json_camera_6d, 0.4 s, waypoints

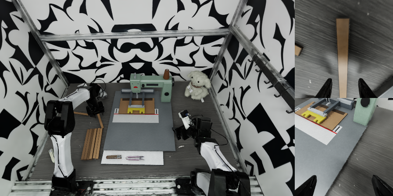R 189 158 865, -40 -16 90, 87 -39 31, 89. L -328 115 1016, 1 62 79, 90 -35 25, 41. Camera 875, -2 -64 -77
{"right": {"position": [0.189, 0.158, 0.865], "rotation": [-0.303, -0.906, -0.296, 0.867, -0.391, 0.310], "gripper": 0.089}, "left": {"position": [-0.328, 0.115, 1.016], "rotation": [-0.429, -0.707, 0.563, 0.903, -0.345, 0.255], "gripper": 0.041}}

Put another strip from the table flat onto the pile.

{"right": {"position": [0.189, 0.157, 0.865], "rotation": [-0.303, -0.905, -0.298, 0.867, -0.391, 0.309], "gripper": 0.090}, "left": {"position": [-0.329, 0.130, 1.023], "rotation": [-0.433, -0.678, 0.594, 0.901, -0.341, 0.267], "gripper": 0.042}}
